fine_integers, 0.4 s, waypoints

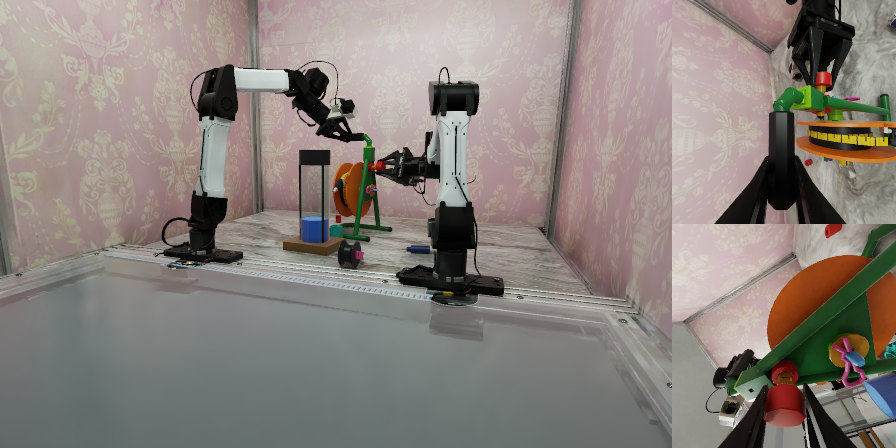R 389 -60 220, 19 98 -4, -46 6 -89, 34. L 408 53 313, 50 -63 -60, -70 12 -70, 23. Camera -796 -343 273, 92 33 -19, 34 -94 0
38903,-5968,21953,-15212,5300,2174,3355,40762,5315,31304,-15093,22894,-13697,2338

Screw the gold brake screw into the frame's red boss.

39044,-5803,21781,-15185,5962,2887,25,40767,5324,31305,-15085,22907,-13684,0
